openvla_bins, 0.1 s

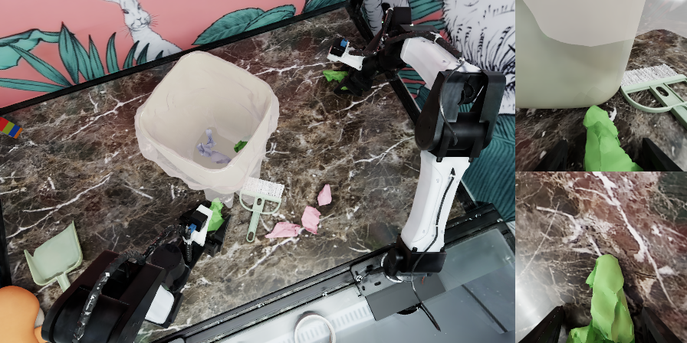R 239 -263 844, -52 7 85, 33 -90 28, 71. L -106 104 737, 45 -70 55, 88 46 -14, 66. Camera 750, 0 -28 -96

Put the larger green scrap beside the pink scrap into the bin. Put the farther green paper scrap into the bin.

128 128 128 128 128 128 157 128 128 128 129 128 128 143
